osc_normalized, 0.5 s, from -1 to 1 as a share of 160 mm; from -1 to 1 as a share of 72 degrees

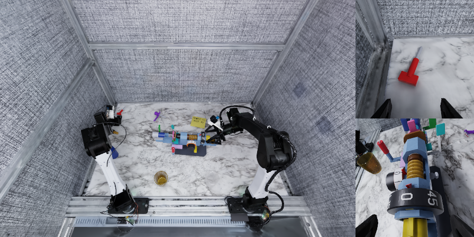R 330 -120 151, -6 88 -48, 96 -7 -25, 87. L 568 504 42, 90 -6 -44, -6 -100 3, 59. Camera -132 55 878, 63 0 -78, 0 -100 0

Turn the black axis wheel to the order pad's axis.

[0.000, 0.000, 0.000, 0.000, 0.000, 0.000, -0.84, 0.002, 0.004, 0.000, 0.000, -0.001, 0.003, -0.26]
